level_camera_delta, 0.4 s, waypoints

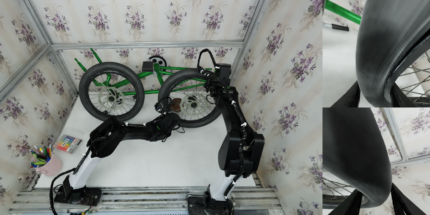R 270 510 661, 17 41 90, 55 -79 26, 58. L 33 725 604, 7 34 94, 87 -48 10, 56. Camera 840, 0 74 67, 100 0 0

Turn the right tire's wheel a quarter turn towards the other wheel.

R482474514509492489459 L506502512506495485460
